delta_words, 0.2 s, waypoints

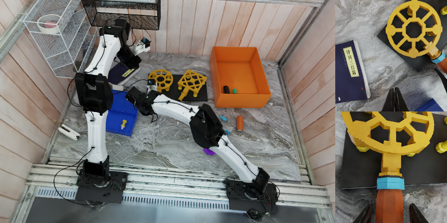R -39 855 578, 21 71 67, 97 -21 -8, 48. L -138 726 689, 28 93 22, 64 -1 -77, 0. Camera 894, 1 85 52, 100 -1 0

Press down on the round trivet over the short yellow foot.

R left 1 up 10 near 3 tipaway 0 close 1 L right 0 tipaway 0
